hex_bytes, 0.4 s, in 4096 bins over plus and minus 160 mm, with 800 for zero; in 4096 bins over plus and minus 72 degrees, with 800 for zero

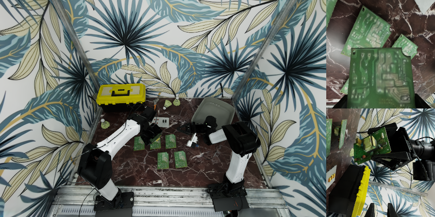R 105 720 422, -100 -2 -6, 4 -95 -31, 16. L -37 743 375, 36 93 9, 73 -34 59, 72. Camera 887, 1 78 63, 100 -1 0

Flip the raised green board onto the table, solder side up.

7ED81872980A7DC805D3652039593E857AD4AA8A6F
